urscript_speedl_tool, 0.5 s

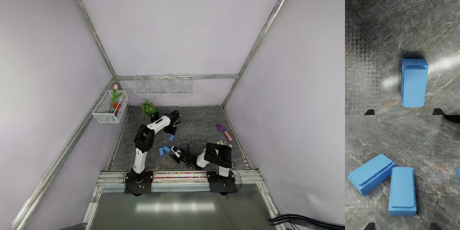R -3 865 294, -75 42 51, 56 0 83, 52. L -21 827 454, 3 100 2, 94 -2 -35, 55. Camera 900, 0 78 63, 100 0 0

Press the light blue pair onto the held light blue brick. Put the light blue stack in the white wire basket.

speedl(in_tool([-0.004, -0.002, 0.002, 0.00, -0.01, -0.01]), a=5) # right
rq_move(108) # right
speedl(in_tool([0.016, 0.019, 0.013, -0.01, -0.03, 0.00]), a=5) # left
rq_move(107) # left
